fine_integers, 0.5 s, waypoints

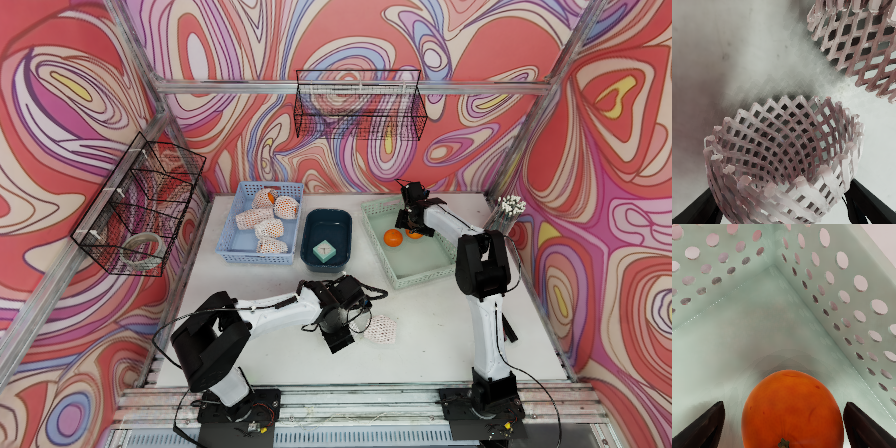R 545 -223 46, 47 -20 -86, -37 -93 1, 81. L 176 64 36, 8 -13 -99, -89 -45 -2, 83. Camera -130 63 885, 63 0 -77, -1 -100 0
54494,-22336,4556,28762,-5473,7834,8112,17552,6379,3563,26128,-16139,2099,8299

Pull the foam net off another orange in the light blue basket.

50555,-19781,12552,29467,-4510,8139,8146,20411,10779,11470,26081,-16013,2618,8360
